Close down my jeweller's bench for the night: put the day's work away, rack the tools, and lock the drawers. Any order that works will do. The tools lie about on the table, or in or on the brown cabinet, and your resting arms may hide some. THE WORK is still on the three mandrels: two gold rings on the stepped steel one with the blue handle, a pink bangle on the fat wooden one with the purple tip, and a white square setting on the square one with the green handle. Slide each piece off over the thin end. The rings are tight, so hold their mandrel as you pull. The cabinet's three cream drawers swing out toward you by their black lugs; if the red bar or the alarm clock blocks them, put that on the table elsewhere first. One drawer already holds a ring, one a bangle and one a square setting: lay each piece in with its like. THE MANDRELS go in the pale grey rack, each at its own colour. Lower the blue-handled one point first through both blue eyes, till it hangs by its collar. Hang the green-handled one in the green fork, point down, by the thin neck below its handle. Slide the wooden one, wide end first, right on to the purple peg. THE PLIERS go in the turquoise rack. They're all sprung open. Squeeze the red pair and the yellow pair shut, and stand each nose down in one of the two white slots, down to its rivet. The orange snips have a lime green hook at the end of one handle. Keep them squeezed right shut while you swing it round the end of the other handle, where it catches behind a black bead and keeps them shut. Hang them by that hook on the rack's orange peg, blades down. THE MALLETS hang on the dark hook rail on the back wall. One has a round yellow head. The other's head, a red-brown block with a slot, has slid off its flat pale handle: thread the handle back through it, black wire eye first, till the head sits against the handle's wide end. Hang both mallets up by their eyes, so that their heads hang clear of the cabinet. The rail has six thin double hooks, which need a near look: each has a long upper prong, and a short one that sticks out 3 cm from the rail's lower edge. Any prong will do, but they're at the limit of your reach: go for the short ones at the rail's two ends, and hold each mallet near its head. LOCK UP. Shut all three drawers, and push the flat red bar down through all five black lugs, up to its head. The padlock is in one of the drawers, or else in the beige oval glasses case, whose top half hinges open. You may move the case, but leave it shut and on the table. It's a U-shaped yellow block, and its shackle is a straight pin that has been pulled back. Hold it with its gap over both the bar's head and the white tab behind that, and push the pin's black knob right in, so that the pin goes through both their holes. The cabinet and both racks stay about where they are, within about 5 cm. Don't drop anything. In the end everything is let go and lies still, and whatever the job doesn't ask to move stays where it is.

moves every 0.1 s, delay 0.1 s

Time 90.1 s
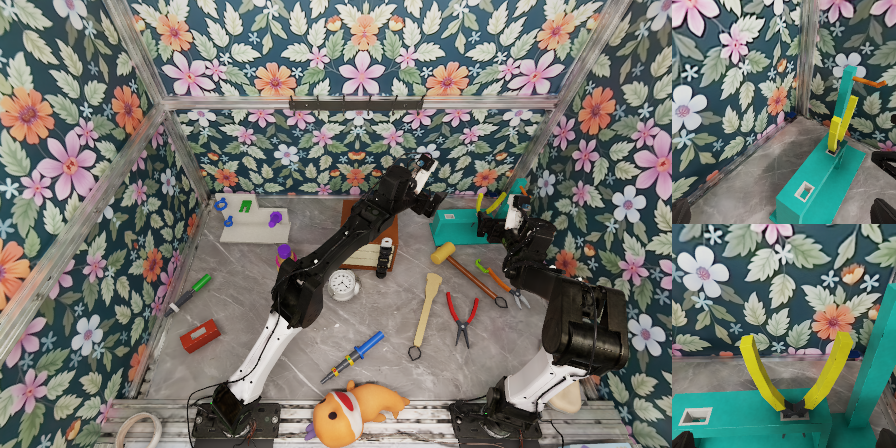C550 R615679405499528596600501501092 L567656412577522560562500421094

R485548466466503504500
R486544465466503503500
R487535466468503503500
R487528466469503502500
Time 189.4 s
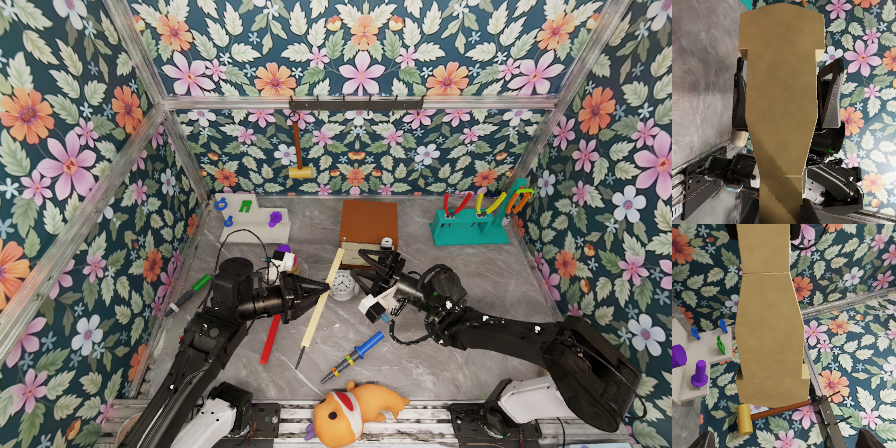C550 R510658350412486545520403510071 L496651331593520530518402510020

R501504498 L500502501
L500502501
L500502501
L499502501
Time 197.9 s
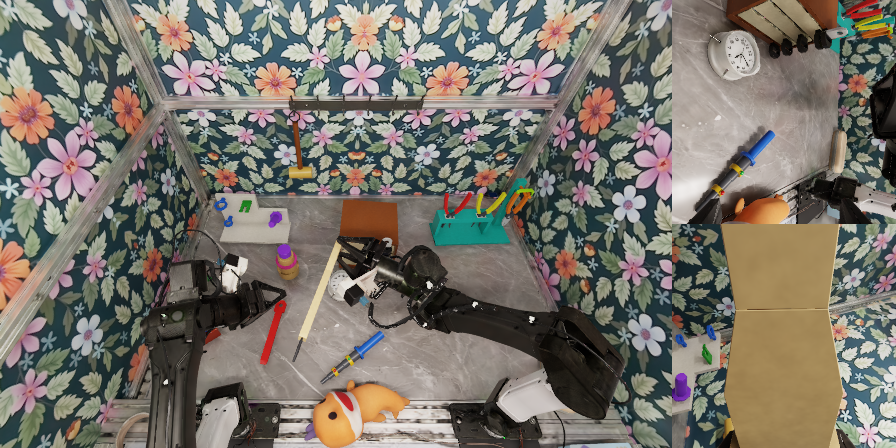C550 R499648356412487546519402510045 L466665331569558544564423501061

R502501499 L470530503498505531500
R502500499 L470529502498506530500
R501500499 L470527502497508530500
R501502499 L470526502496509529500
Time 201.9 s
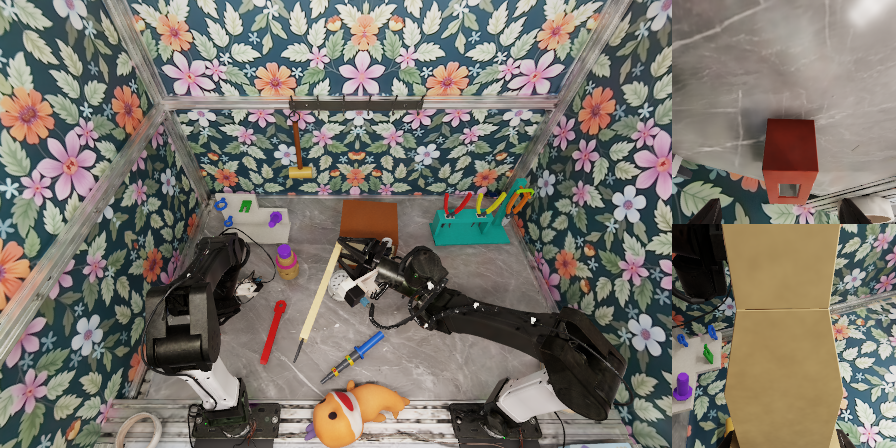C550 R500648355412488546519402510045 L417708339463589475557501418061

L500499496
L500499498
hold
hold
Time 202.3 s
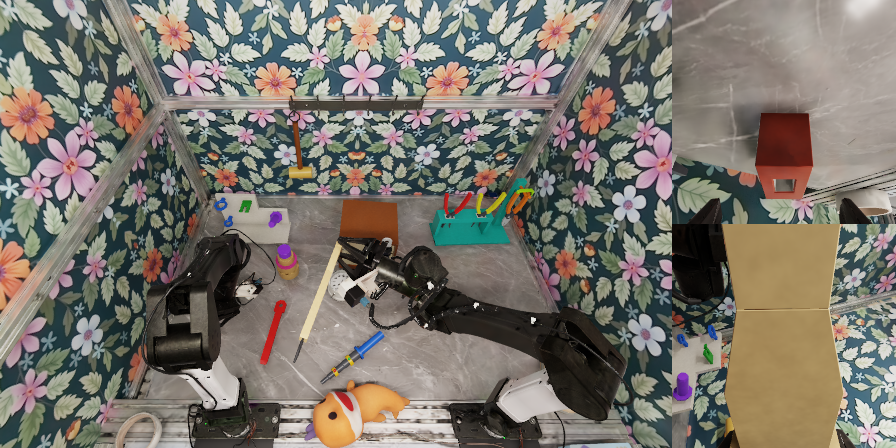C550 R500648355412488546519402510045 L417707338462589473557499418061

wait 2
L496510497
L492519494
L490525492
L489525492
L492517498
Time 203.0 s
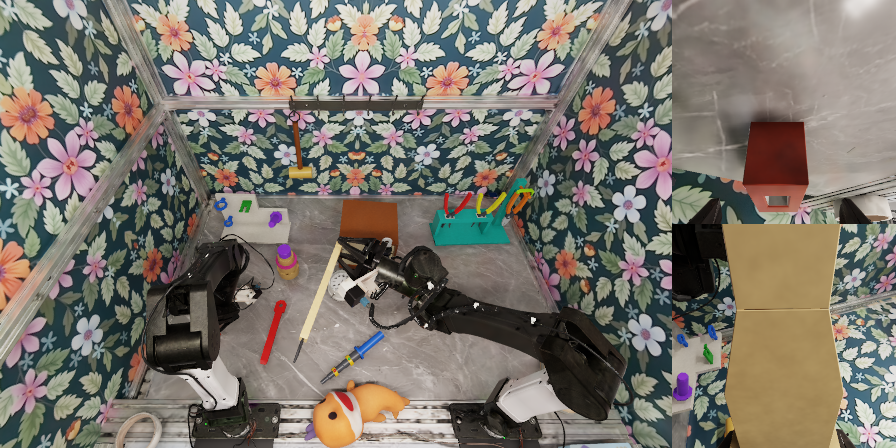C550 R500648355412488546519402510045 L416712335463589472558498419061

L493516500501501501500
L493515499
L493516496
L493516495
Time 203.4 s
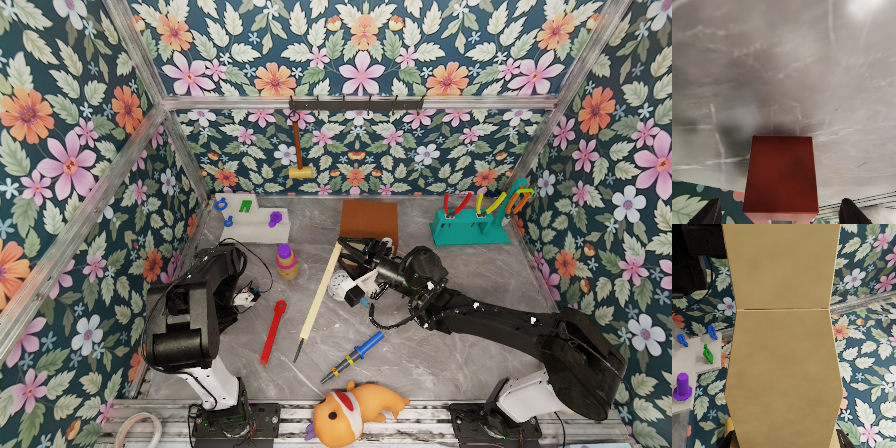C550 R500648355412488546519402510045 L414716335463589473558499418061

L494514496
L494514496
L494514496
L495513496
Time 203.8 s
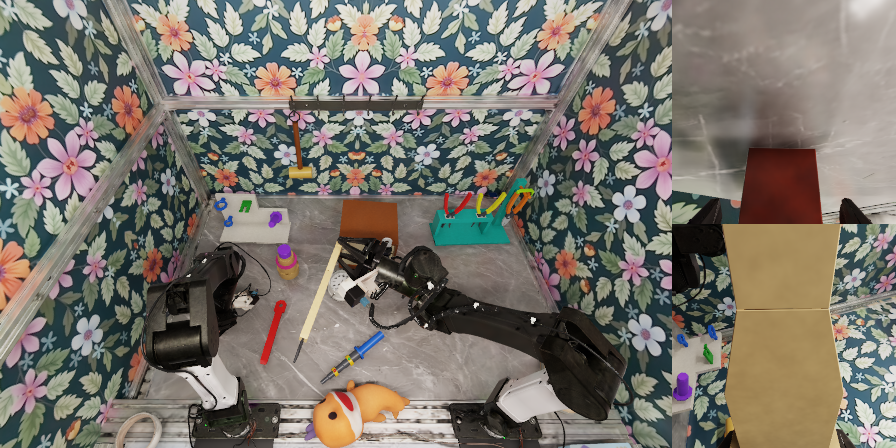C550 R500648355412488546519402510045 L413718335462589473558500418061

L496510497
L497508497
L497506497
L497506496
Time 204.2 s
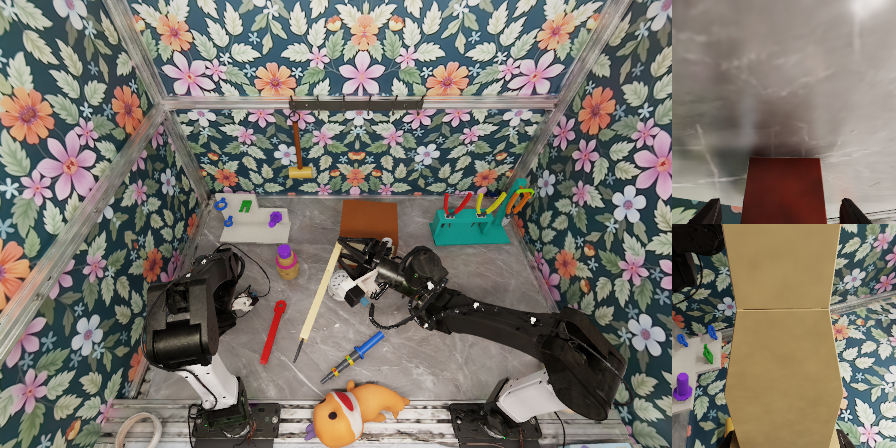C550 R500648355412488546519402510045 L413719335462589474558500418061

L498506496
L498505497
L499503499
hold
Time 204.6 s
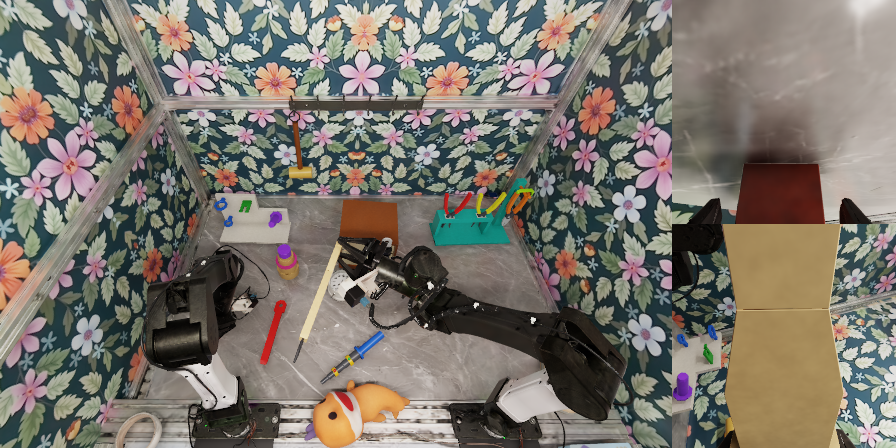C550 R500648355412487546519402510045 L412721334462589473557499418061

hold
hold
hold
L500500499500500500460
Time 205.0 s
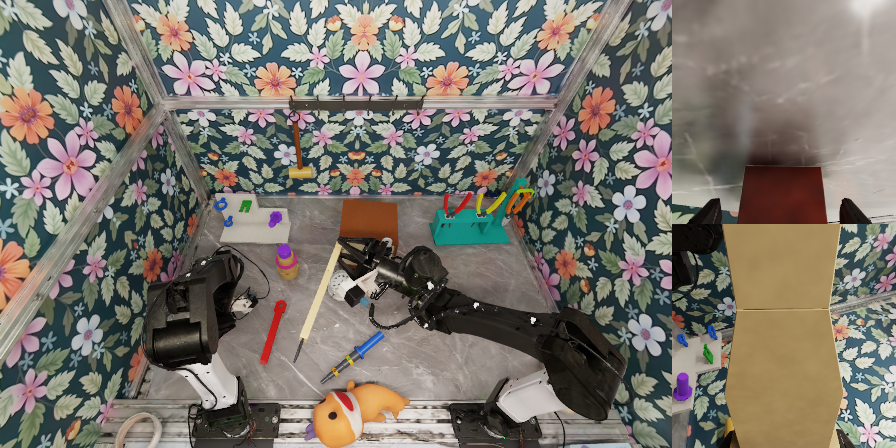C550 R500648355412487546519402510045 L412721334462589473557499418061

L500500499500500500460
L500500499500500500460
L500499500500500500463
L500499500500500500463
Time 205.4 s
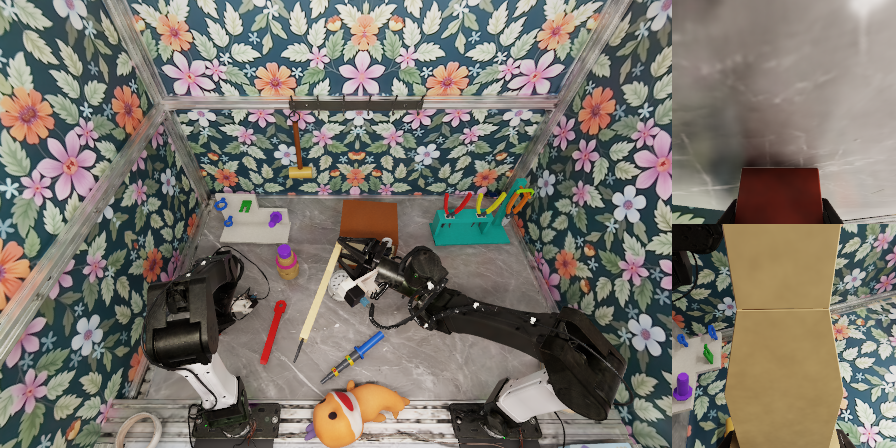C550 R500648355412488546519402510045 L412721334462588473557499418038

L500499500500500500463
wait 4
R514496495495500498490 L500486500
R527492491491500495490 L500473500
R538489485487499494490 L500462500
R546489483485499492490 L505457501503503499490
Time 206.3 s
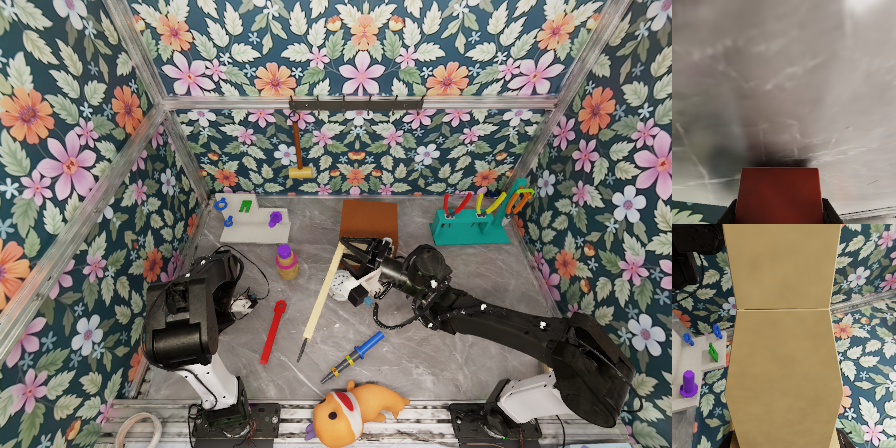C550 R505644354412490546518402513045 L412717334462588472557499418038

R544501481480498490490 L510458498504507499490
R536515484478497488490 L513465494502508498490
R535520484475497486490 L520469494503513497490
R537518483474497486490 L526471495505517496490
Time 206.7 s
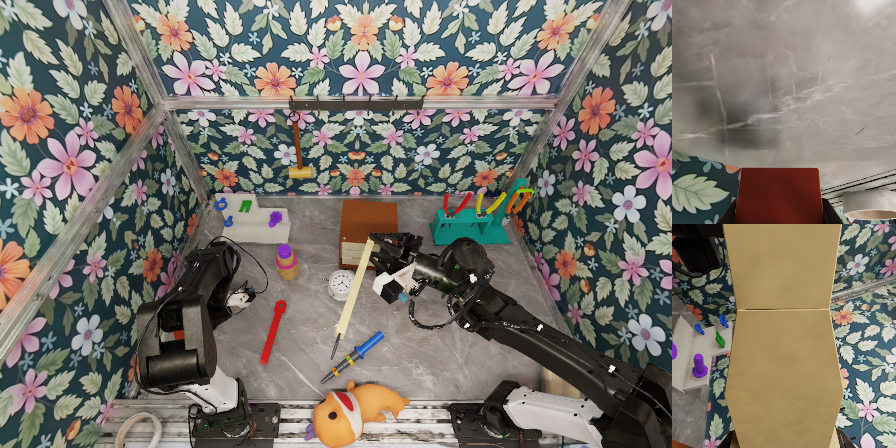C550 R519639350412502547512404525045 L414707333461589478552502415038

R530516483478497489490 L523477497505515496490
R530517480477496489490 L525478494506517496490
R531522478474495488490 L528480492505519496490
R535526479471496486490 L533477491507523495490
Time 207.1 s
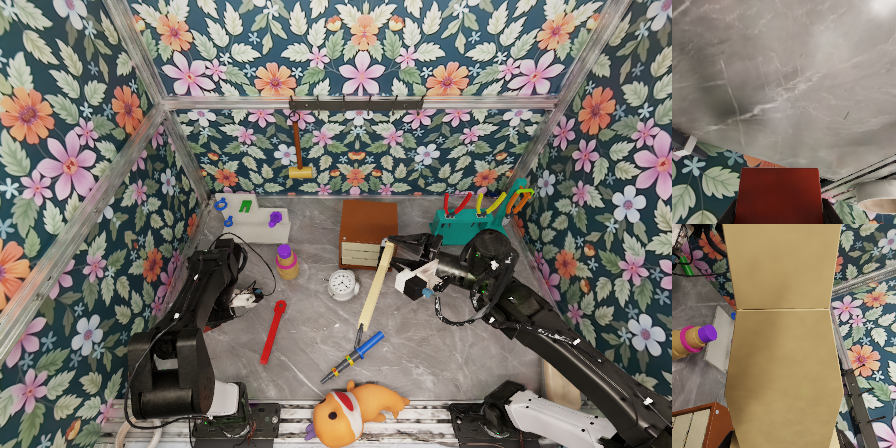C550 R529641348413518545503410543045 L420699332460591492537508407038

R536527476471495486490 L535474492508524495490
R530533473471494486490 L534474491508524494490
R527539473470493486490 L534475491507524495490
R521546475469493487490 L534476491507524495490
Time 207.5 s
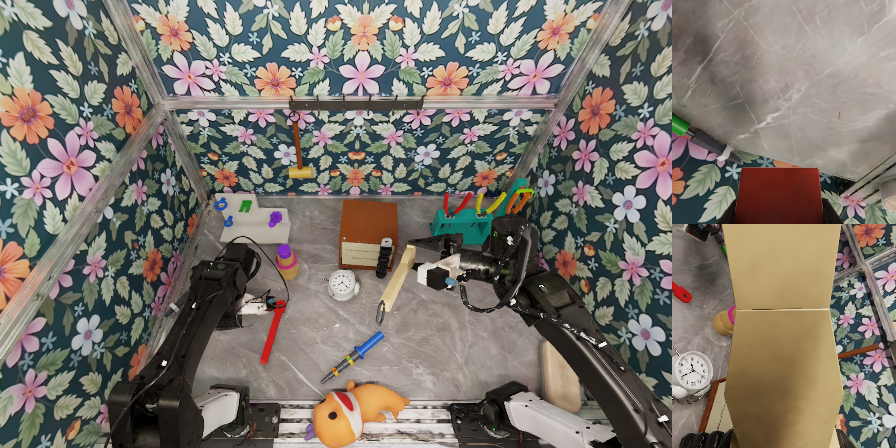C550 R540644346416538540494421562045 L430691330464593511513517402038

R519549476468493487490 L534474493508523495490
R515550476469494488490 L534472495509523494490
R511548477470494489490 L534469496510523494490
R507549479472494489490 L534468497511523494490
